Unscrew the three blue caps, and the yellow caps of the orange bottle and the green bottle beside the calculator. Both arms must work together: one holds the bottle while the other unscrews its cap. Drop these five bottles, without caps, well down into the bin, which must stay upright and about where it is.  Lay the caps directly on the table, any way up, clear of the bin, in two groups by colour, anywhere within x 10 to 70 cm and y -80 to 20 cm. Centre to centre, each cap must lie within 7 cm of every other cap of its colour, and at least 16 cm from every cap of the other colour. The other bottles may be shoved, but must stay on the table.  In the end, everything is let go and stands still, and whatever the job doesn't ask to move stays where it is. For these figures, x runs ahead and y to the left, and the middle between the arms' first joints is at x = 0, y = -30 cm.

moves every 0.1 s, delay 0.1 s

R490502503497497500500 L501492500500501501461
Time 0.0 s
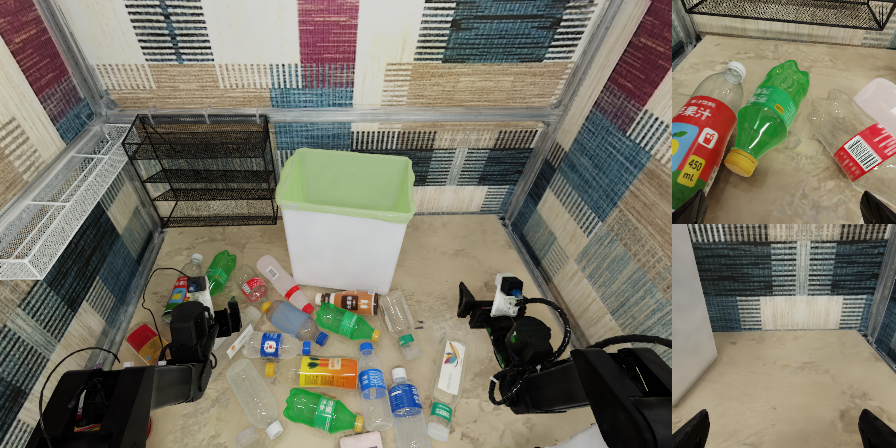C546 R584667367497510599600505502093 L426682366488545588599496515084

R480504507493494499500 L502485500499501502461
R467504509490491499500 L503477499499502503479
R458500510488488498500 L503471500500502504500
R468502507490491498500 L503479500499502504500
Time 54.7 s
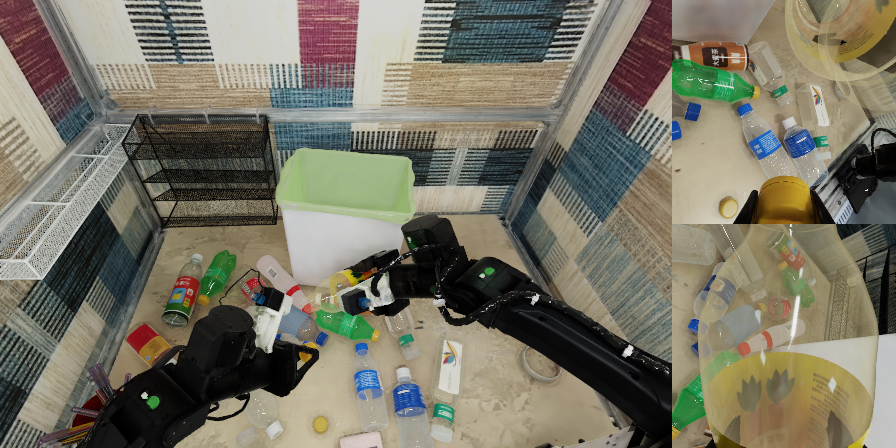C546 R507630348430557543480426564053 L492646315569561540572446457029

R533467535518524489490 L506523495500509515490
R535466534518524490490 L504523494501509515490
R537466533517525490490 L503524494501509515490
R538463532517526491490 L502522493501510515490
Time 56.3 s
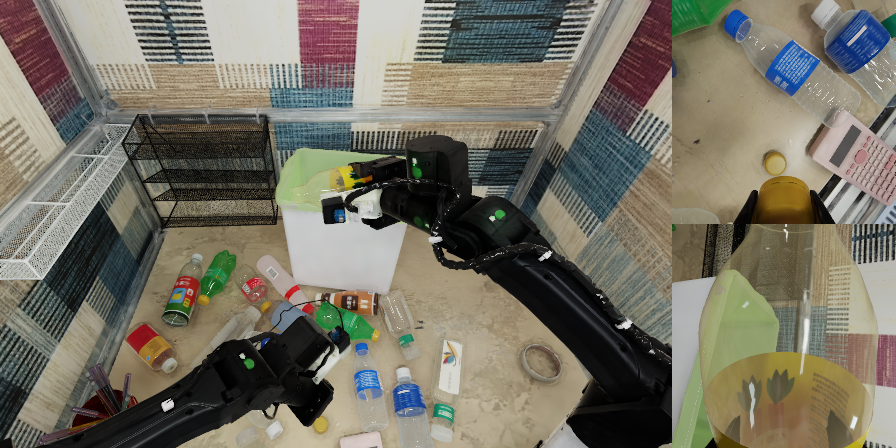C546 R506592376449529581496405532053 L496673306536592514565485426029

R526515553502521494490 L497517494501509511490
R527514556502521494490 L499520496500509512490
R527511565504522495490 L502526497499510514490
R529514555502521495490 L501521497500508511490
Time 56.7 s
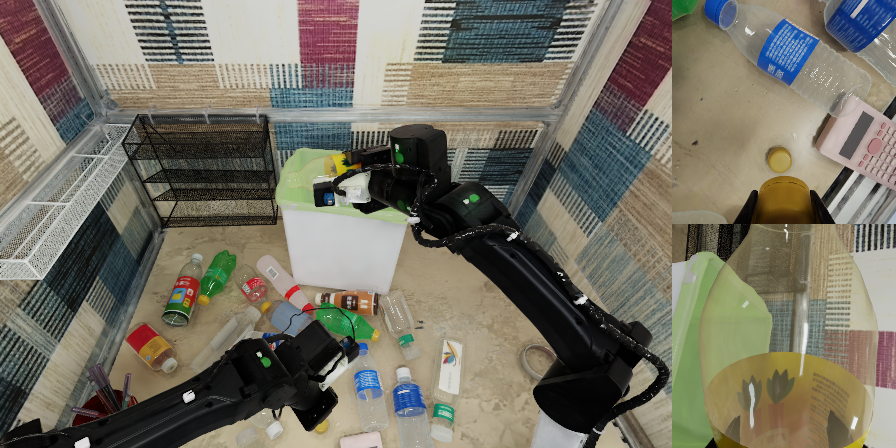C546 R504593385451528583497405530053 L496678305529595511560491421029

R531520554501521494490 L504524501500508510490
R532519556502522495490 L509529506501508509490
R533517560503522495490 L514536509501509510490
R535523557502522495490 L512537507501508508490
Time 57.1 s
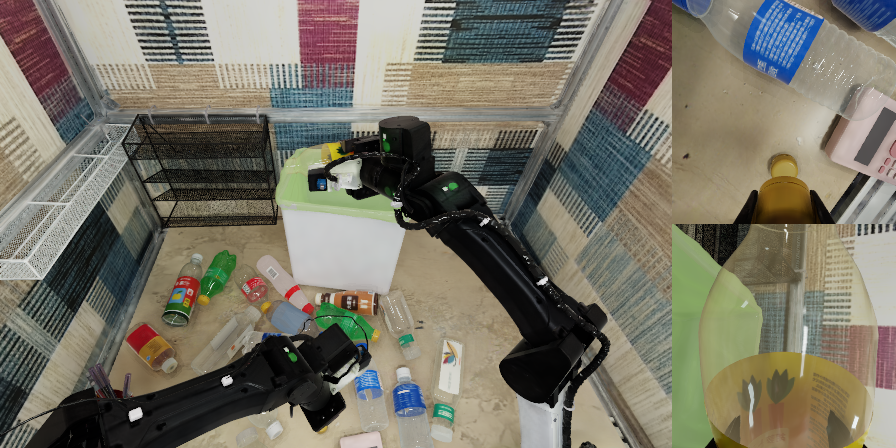C546 R502595396454525585498404528053 L498687306520598507555495416029

R536524549501521494490 L509530505502506505490
R536521540500520494490 L507523504502504503490
R535513535502519496490 L504522502502503502490
R536513532501519496490 L501522499501503503490
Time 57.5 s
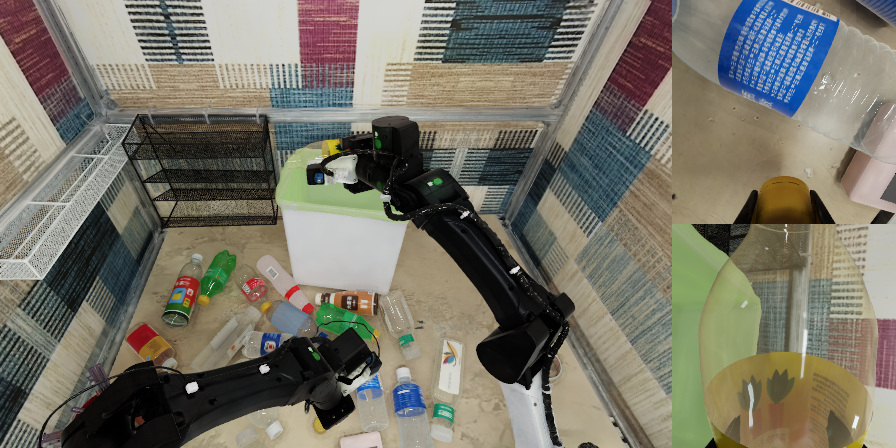C546 R502598403457525587498404527053 L502694309518598507551497414029

R537515532500519495490 L499521498500502504490
R535516530500519495490 L496518495499502505490
R535518530499519495490 L494517494499501505490
R536521528499519495490 L493516493499501504490
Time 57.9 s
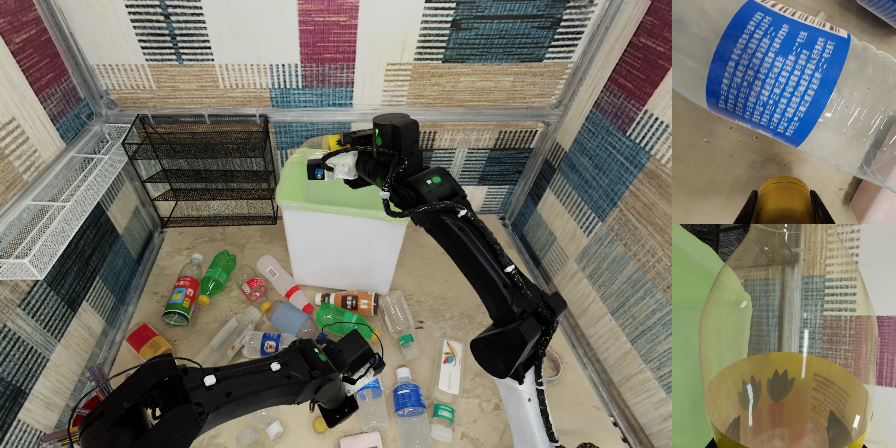C546 R503597405457523587499403525053 L503697310518598508549498413029

R536521530499519495490 L493518493499501504490
R537522531499519495490 L491521492499501504490
R537519529499519495490 L491520492498500505490
R535518528499519495490 L491516492498500505490
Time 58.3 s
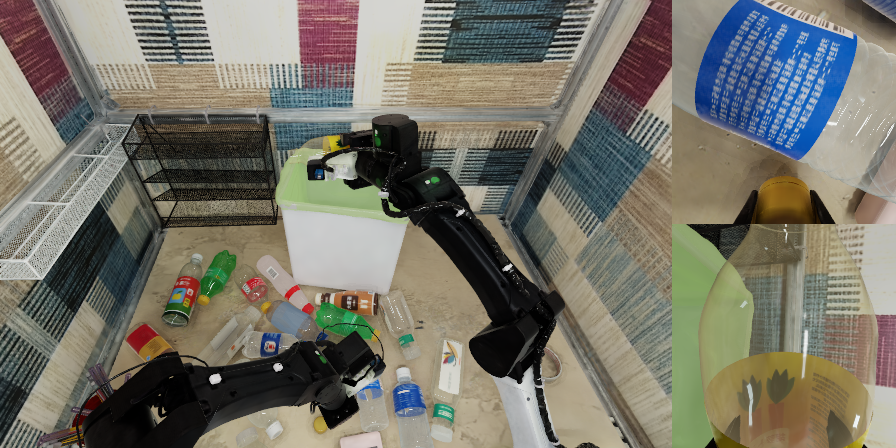C546 R503599407458524588498403525053 L503699310519598508549498413029

R535517527499519495490 L492512493499500504490
R535516525499518495490 L492511493499500504490
R535517524499518495490 L492510493499500504490
R536517523498518495490 L491510492498500505490
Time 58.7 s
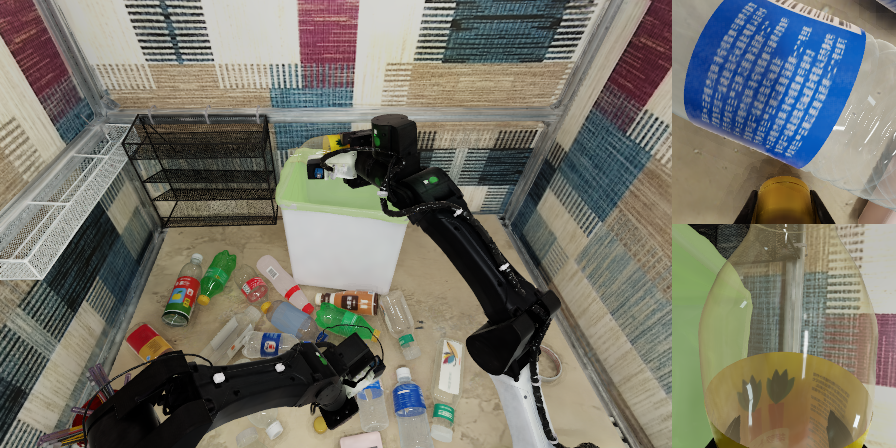C546 R503599408459523588499403525053 L503700310519598508549498413029

R533517522498517495490 L492509493498500504490
R525515517498515496490 L494507495499500503490
R517510510499512497490 L495504496
R513500503501509498490 L498502498
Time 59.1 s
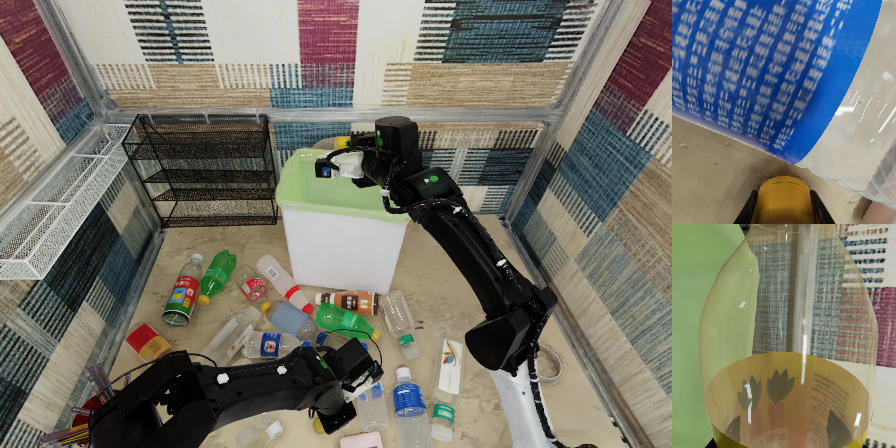C546 R510605414469527591497404528053 L501702308515599507548499412029

R511492500502506500490
R507492499502504500490
R505489497502502501490
R503489497
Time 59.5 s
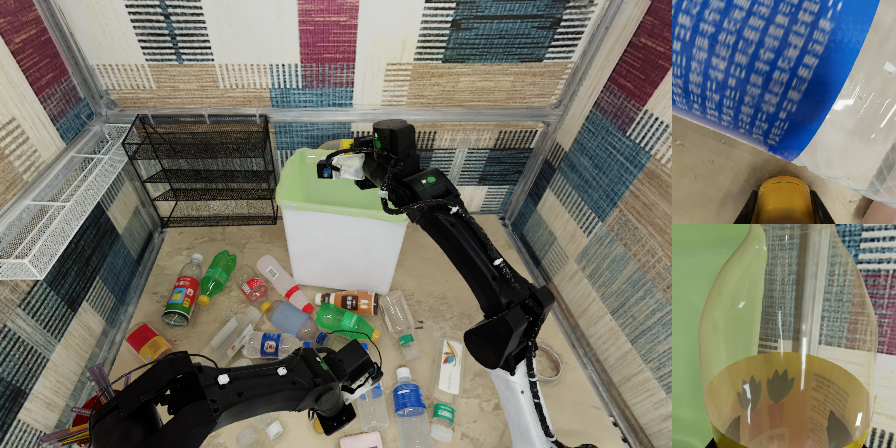C546 R512606415475528593497404528053 L501702308515599507548499412029

R501490497
R501490496
R500490496
R500490496
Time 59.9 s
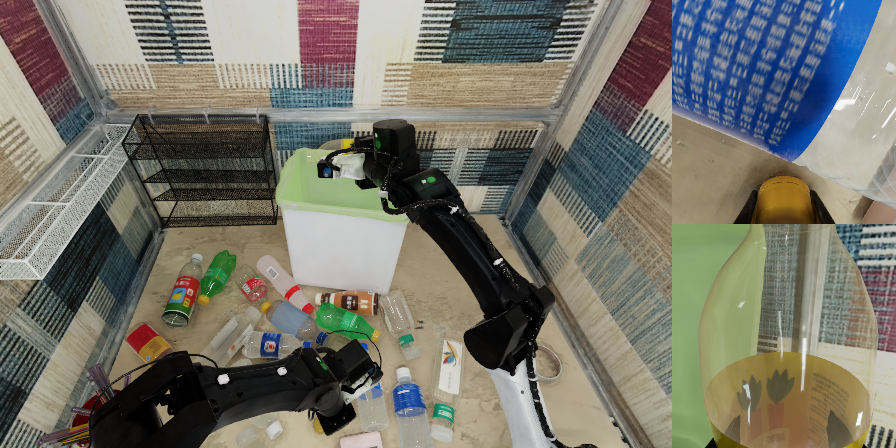C546 R513605415475527593497404527053 L501702308515599507549499413029

R500493497
R499496499
R499498499
hold
